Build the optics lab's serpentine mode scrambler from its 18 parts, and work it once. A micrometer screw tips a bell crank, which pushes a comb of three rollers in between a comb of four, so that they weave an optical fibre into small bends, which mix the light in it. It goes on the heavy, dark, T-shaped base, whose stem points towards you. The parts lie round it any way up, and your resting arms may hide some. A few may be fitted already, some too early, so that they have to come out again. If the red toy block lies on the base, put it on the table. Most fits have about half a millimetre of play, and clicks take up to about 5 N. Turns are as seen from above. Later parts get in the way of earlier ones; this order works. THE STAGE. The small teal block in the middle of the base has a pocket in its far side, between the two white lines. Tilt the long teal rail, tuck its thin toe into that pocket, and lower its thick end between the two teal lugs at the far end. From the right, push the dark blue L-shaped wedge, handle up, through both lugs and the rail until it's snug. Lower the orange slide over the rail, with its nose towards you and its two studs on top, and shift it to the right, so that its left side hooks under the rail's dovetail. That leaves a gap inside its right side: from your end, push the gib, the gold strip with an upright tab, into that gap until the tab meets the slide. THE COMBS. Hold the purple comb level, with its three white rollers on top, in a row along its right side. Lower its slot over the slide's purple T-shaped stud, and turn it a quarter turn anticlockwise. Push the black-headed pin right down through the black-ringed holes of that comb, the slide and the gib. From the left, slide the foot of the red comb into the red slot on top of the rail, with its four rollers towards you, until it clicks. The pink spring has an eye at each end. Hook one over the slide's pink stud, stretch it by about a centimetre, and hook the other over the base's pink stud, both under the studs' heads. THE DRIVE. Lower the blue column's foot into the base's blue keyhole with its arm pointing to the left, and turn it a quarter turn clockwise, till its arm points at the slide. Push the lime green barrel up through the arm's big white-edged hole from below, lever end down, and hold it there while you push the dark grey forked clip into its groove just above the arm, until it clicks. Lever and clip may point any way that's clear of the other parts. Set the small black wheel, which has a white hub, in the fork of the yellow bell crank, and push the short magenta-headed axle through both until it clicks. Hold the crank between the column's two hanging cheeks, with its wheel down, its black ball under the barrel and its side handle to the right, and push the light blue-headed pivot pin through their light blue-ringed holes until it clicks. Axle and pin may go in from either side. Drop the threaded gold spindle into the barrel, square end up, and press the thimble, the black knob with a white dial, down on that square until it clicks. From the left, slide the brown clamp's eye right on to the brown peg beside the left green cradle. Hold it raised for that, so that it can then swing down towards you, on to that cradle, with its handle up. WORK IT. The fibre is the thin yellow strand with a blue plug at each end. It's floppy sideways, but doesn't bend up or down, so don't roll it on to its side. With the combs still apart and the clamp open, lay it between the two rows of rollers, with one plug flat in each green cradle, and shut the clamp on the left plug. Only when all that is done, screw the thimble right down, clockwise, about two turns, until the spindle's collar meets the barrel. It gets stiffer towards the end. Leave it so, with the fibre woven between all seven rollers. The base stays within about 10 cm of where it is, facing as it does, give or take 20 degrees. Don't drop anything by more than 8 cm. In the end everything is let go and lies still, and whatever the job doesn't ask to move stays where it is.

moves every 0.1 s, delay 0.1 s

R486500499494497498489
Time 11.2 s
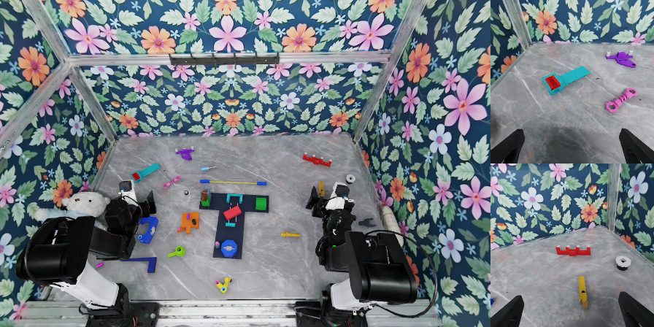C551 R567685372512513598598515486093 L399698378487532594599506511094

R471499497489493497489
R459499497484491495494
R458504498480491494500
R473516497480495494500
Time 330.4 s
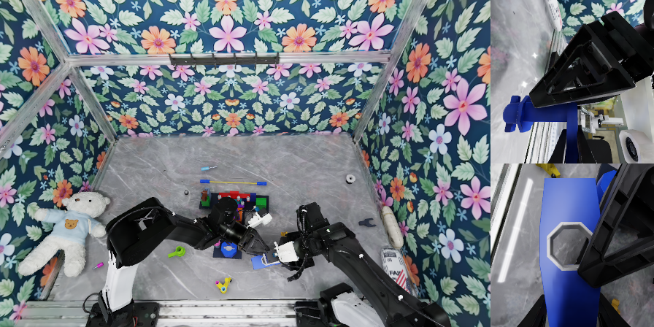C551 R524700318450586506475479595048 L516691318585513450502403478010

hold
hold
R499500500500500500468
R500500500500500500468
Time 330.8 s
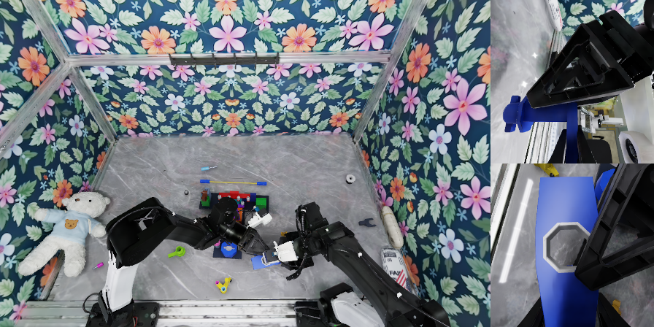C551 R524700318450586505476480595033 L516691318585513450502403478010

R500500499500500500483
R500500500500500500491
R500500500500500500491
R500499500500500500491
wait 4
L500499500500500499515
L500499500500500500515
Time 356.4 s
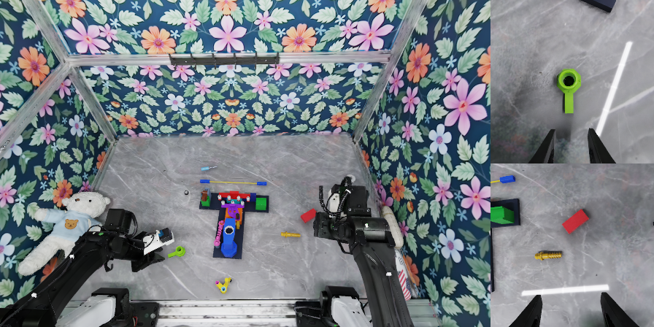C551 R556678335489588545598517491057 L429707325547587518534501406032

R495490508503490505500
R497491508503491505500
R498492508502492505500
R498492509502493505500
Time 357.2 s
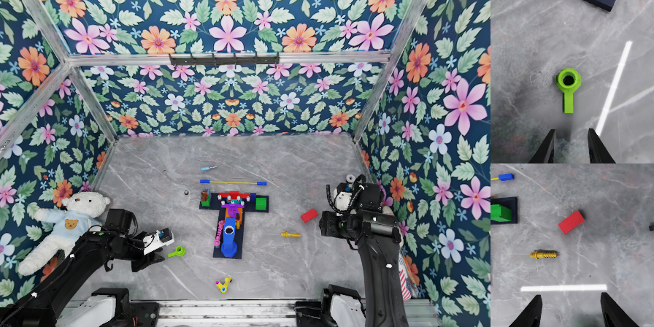C551 R559678336486589544598518495057 L429707325547587517534501406032

R491491508503495505500
R491491508503495505500
R491492508503495505500
R493493506503496504500
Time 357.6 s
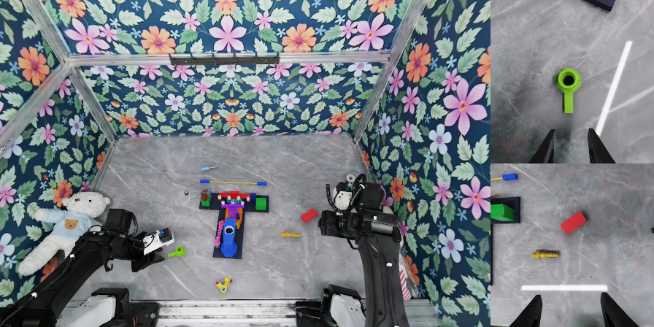C551 R558677337483588545598520497057 L429707325547587517534501406032

R495496504502497503500
R497497503
R498498502
hold
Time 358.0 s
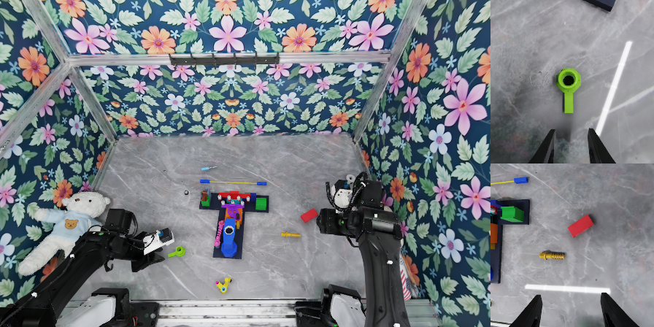C551 R557676337480587546597523500057 L429707325547587517534501406032

hold
hold
L503506502
L505512505499499500500
L507514506
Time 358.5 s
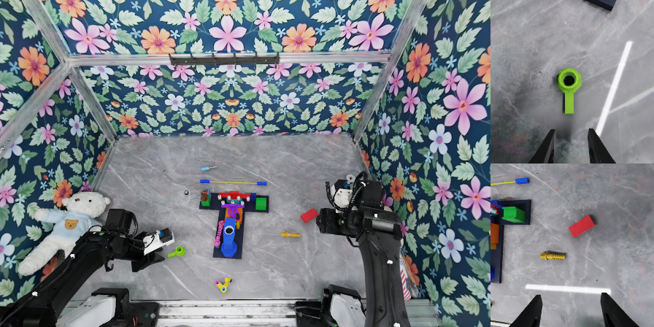C551 R557675338479587546597523500057 L429709325547587517534500406032

L507511507
L506508508
L506507508
L505507506
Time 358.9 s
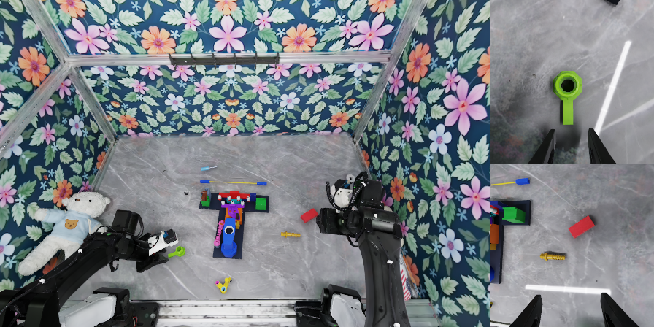C551 R557675338479586546597523500057 L431713326547587516535499406032

L505506506
L505506506
L505505505
L504503504
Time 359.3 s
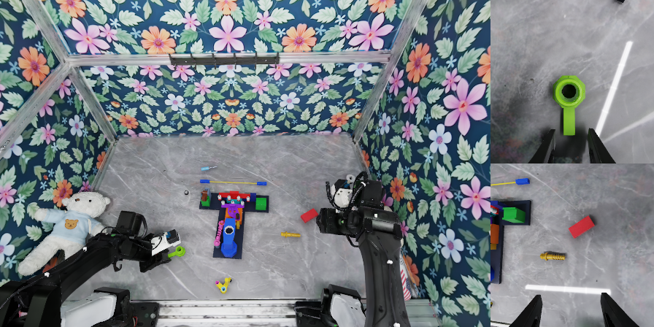C551 R557675338479586546597523500057 L432715326547587516535499406032

L502501504
L501500503
L501500502
hold
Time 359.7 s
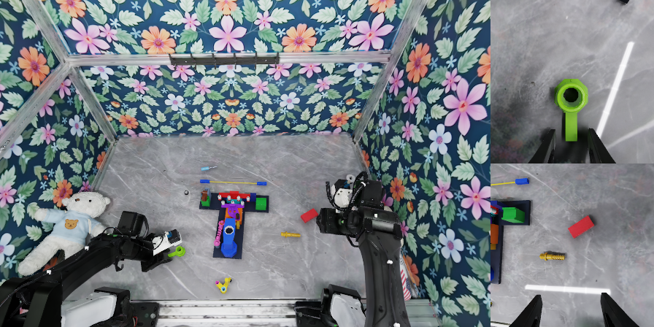C551 R557675338480587546597523500057 L432715327547587517535500406032

hold
hold
L501500500500500500473
L500500500500500500473
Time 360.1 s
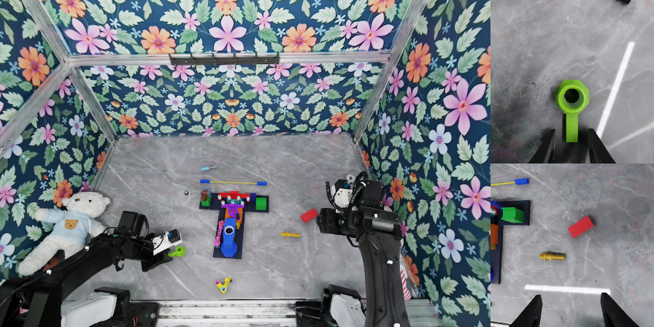C551 R557675338480587546597523500057 L432715327547587517535500406018

L500500500500500500488
hold
hold
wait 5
R506505503501507497476 L500490500
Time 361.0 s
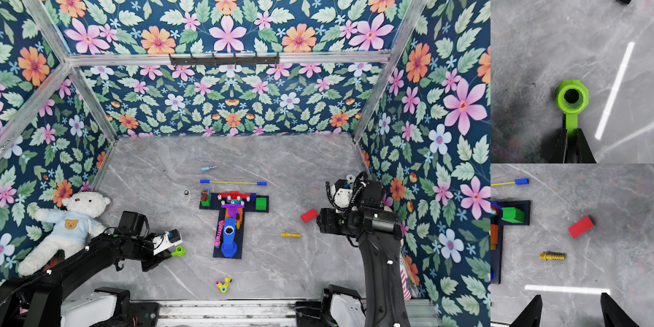C551 R557675338480587546597523500057 L432715327547587518535500406010

R511509507503514494476 L501480500
R515514508504519492488 L512473506500505500491
R516518508503521492500 L524469514501511500491
R517516508502520493500 L526475514500512500491
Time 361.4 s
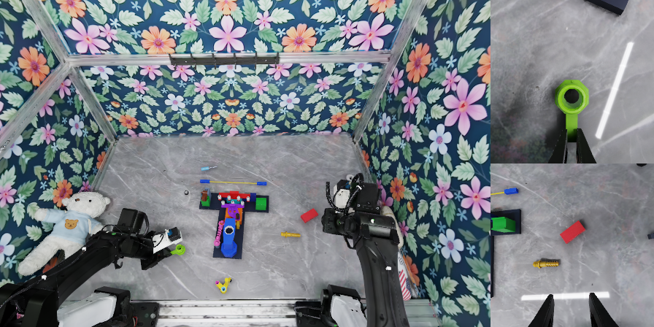C551 R559678339491586551598517488034 L436709329548586516530501405010

R518515510503520493500 L528481515499512500491
R519515510504520493500 L530484515499513501491
R517515508503519493500 L531484518500513500491
R518514508504520492500 L534484520501515500491
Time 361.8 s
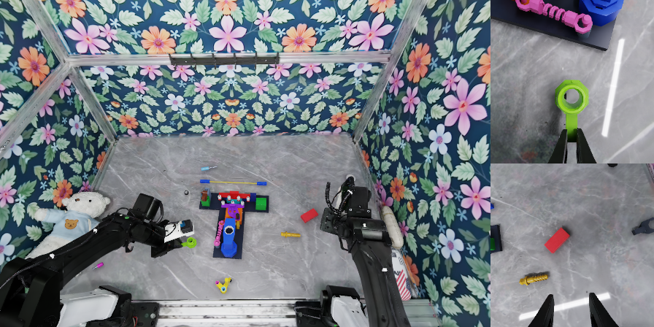C551 R564682342506584553595512472034 L446705334549587507515500401010

R518514509505521492500 L535486520502515500491
R518515508504520493500 L534488517502516500491
R521517508504522492500 L533492515502516499491
R523518509505525490500 L532495514501515499491
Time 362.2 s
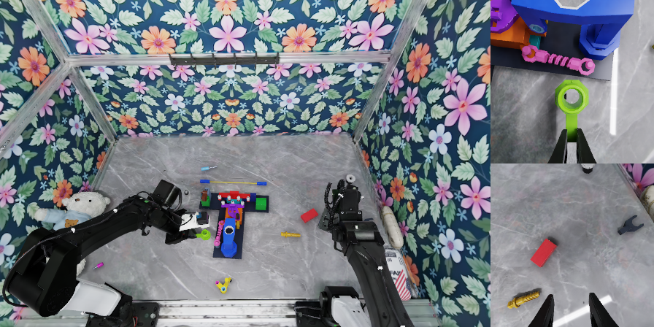C551 R567685344520581554589507456034 L457702340549587501501501400010

R524520509505527489500 L526504509501511499491
R525520509506528488500 L520510503501507499491
R527519509507529488500 L511507500501504498491
R527518508508529487500 L507503501501502498491
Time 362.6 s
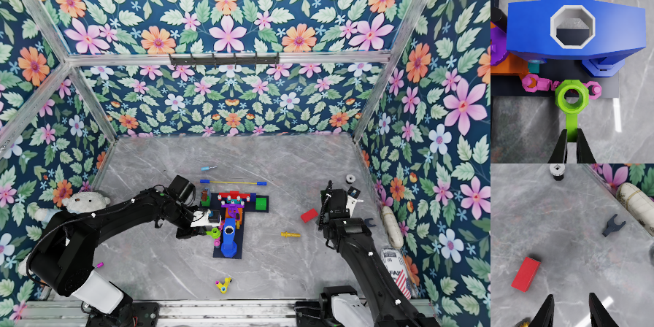C551 R573691347540577549577501436034 L464705342549587497492501400010

R527517508509529487500 L504500501
R526517507509529487500 L503500500
R526517505509529487500 L502500499
R526517504509529486500 L502500499
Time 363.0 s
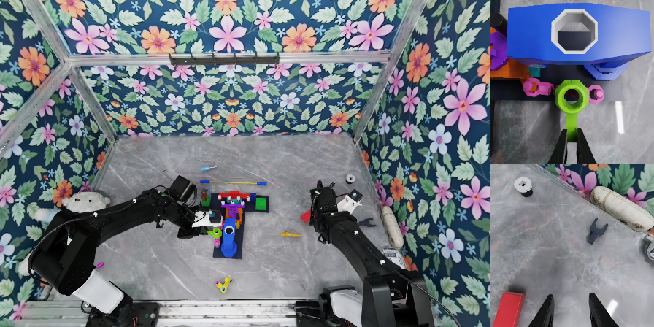C551 R579698350559570540558497418034 L464705342549587498492502400010

R526515504509528485500 L502500499
R526513505510528485500 L502500499
R524509507511527485500
R522508506510524486500 L502499499
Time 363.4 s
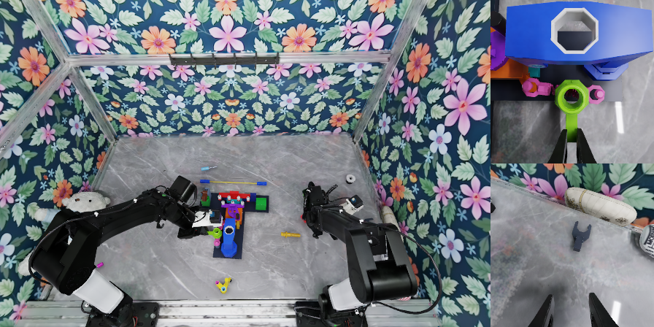C551 R585706352574562525535496406034 L464705342549587497492501400010

R519506502508520487500
R519504498505515489500
R519502494502511490500
R518502493500508492500
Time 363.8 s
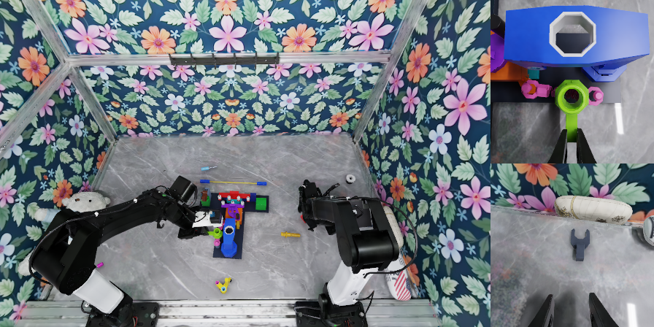C551 R589708355581555518519503402034 L464705342550587497492501400010

R516503494499506493500
R514504496498505493500
R513504496498504493500
R512504496498504493500
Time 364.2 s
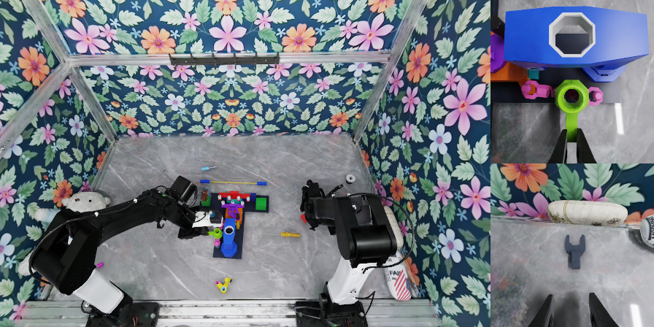C551 R591710355583553515515505401034 L464705342550587497492501400010

R511502495497503494500
R509501494497502494500
R507500494496502495500
R506500493496501495500
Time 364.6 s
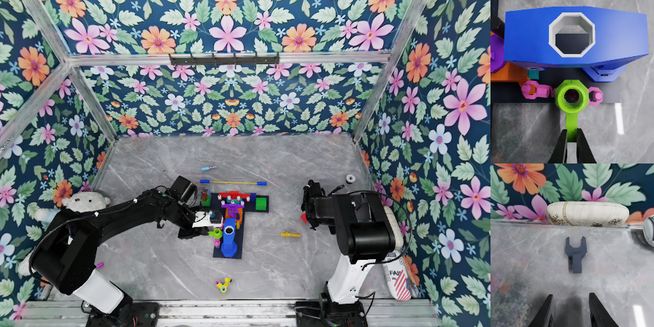C551 R593710356584553515514506401034 L464705342550587497491501400010

R506500492495501495500
R506500492495501495500
R506501492495501495500
R504501493495501497500
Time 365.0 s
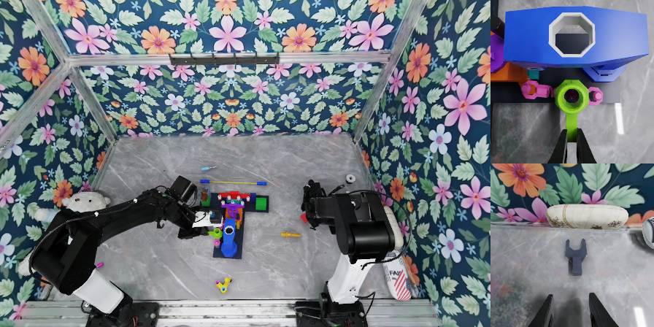C551 R594710356585550514513505401034 L464705342550587497491501400010

R502501494496500498500
R501500496
R500500498
R500501498
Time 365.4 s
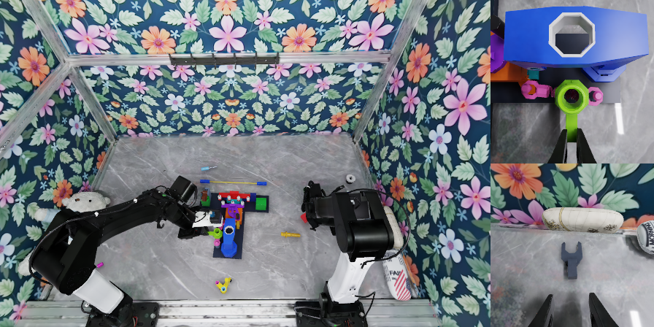C551 R594710355586549512513503401034 L464705342550587497491501400010

hold
hold
hold
hold
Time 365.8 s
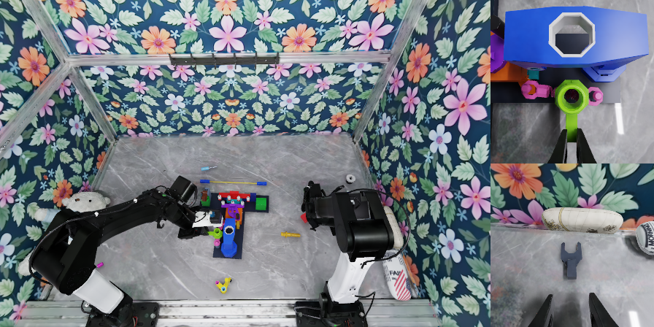C551 R594710354586549512513502401034 L464705342550587497491501400010

L502500501
L504500500
L506500500
L507501501499499501491
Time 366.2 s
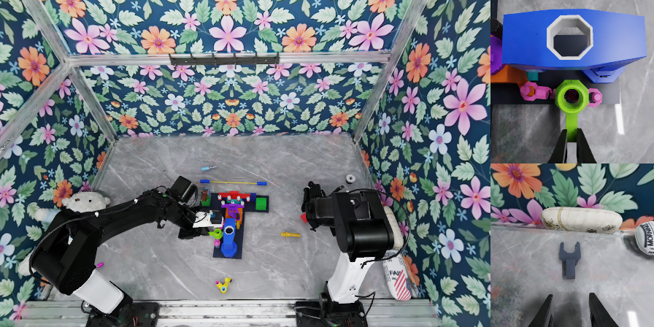C551 R594710354586549512513501401034 L465705341550587497490502401010

L510501502
L514500503
L515498504
L513498505501497500491
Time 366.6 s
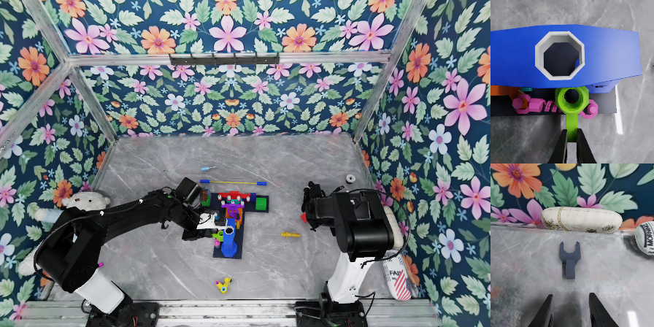C551 R594710354586549512513501401034 L469705340550587494488500401010

L510498506501496501491
L506499506501496501491
L506499507501496501491
L507499507501497501491
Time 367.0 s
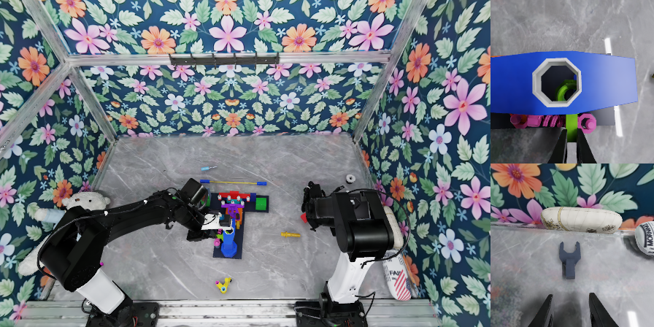C551 R594710354586549512513501401034 L472705339550586494489500401010

L508499507501497502491
L508499507501497502491
L505499507501497501491
L502500507501496501491
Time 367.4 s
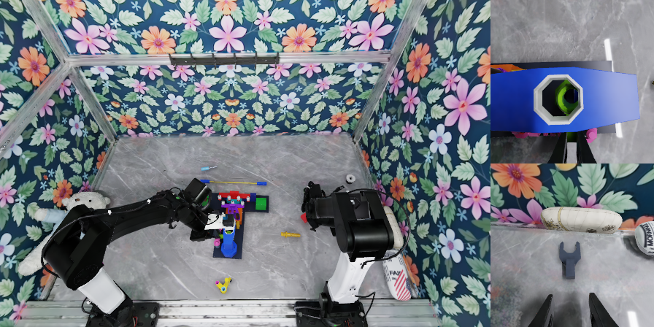C551 R594710354586549512513501401034 L475705339550586494488499401010

L500500507502496501491
L500500506502497502491
L499500505501497502491
L499500505501497502491
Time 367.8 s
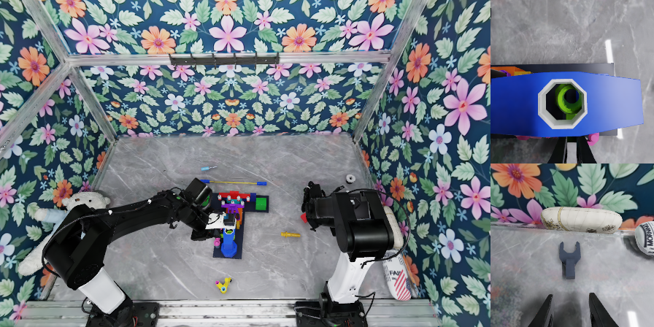C551 R594710354586549512513501401034 L475705340550586495489500401010

L499499505
L499499504
L500499503
hold
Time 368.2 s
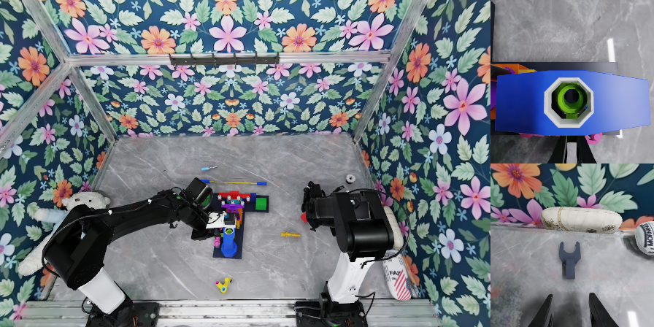C551 R594710354586549512513501401034 L475705341549587496492501400010

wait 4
L499500500
L498499501
L498499500
L499498499
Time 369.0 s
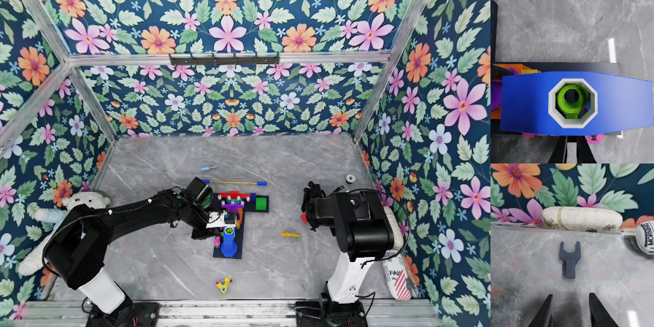C551 R594711354586549512513501401034 L475705341549587497492501400010

L499499499
L499498499
L499497499
L499497499
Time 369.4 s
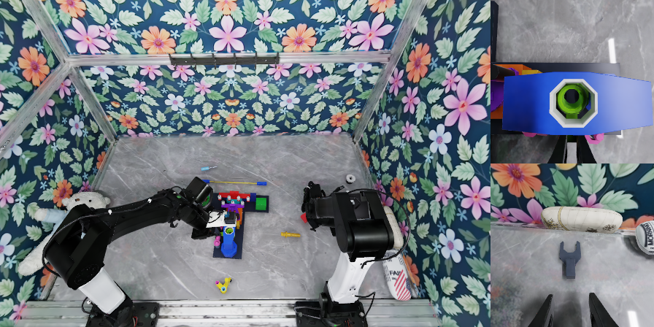C551 R594711354586549512513501401034 L475705341549587497492501400010

L499497499
L499497499
L499497499
L498497499
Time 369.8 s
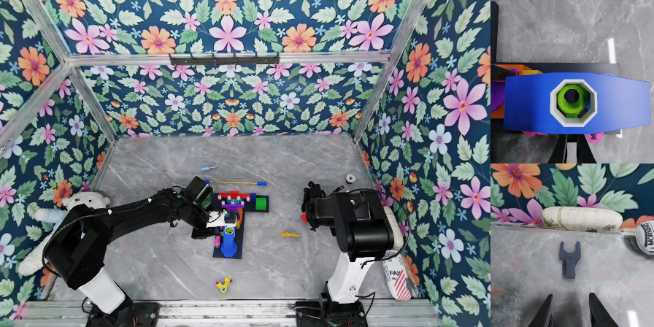C551 R594711354586549512513501401034 L475704341549587496492500400010

L499497499
L499497499
L499497500
L500496500
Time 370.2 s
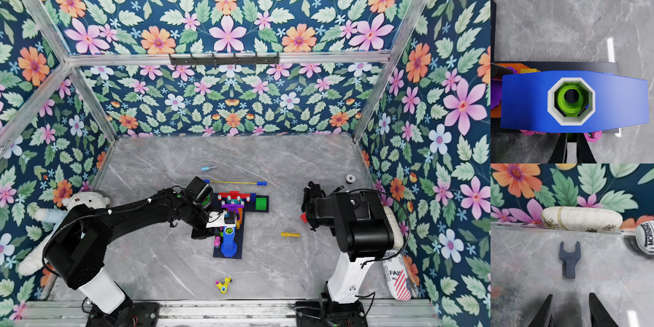C551 R594711354586549512513501401034 L475704341548587496492500400010

L500493501
L501489501501500498491
L502487501
L502485500
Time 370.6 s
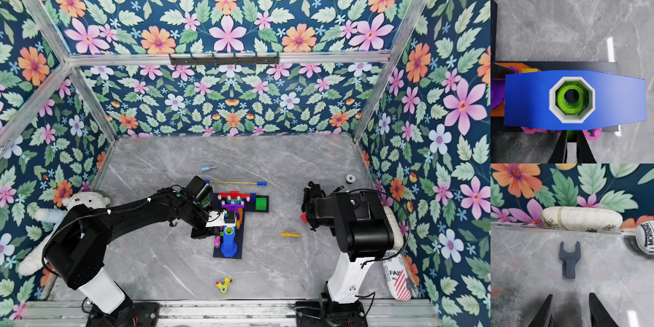C551 R594711354586549512513501401034 L474703341548587496492500400010

L503484500501500497491
L503483501501500497491
L502488500
L501492500500500498491
